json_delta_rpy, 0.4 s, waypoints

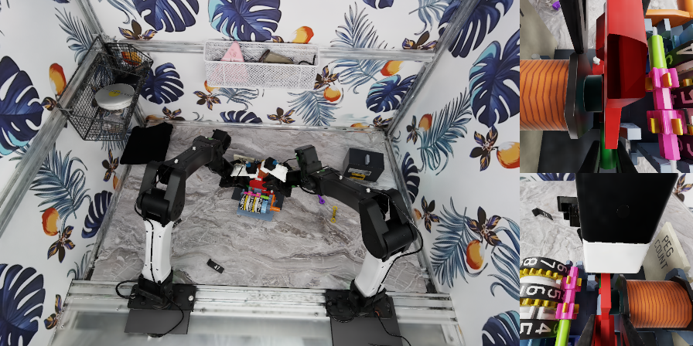R 364 -8 133, 19 81 -55, 98 -19 5, 22. L 379 70 85, -11 -63 -76, -98 19 -1, 12. Camera -144 17 936, 56 0 -83, 3 -100 2

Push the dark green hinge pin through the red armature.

{"right": {"position": {"x": -2.0, "y": -2.0, "z": -3.2}, "rotation": {"roll": -0.8, "pitch": 0.7, "yaw": -0.3}}, "left": {"position": {"x": 0.0, "y": 2.3, "z": 0.9}, "rotation": {"roll": -0.7, "pitch": -0.2, "yaw": -0.3}, "grip": 0.00}}
